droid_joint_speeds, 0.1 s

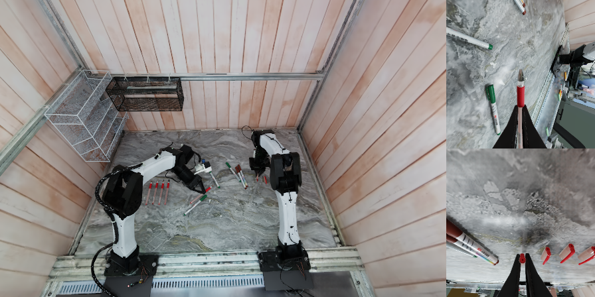R joints 6 134 112 -81 -3 8, 394 -251 29, -24 3 -97, -4 -100 -2, 9. L joints -27 117 88 -64 46 19, 274 27 90, -37 -62 -69, -55 -46 70, 8. Camera -122 -56 889, 63 -2 -78, -3 -100 0

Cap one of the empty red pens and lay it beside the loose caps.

[0.00, 0.00, 0.01, 0.00, -0.01, 0.01, 1.00, 0.00, 0.00, 0.00, 0.00, 0.00, 0.00, 1.00]
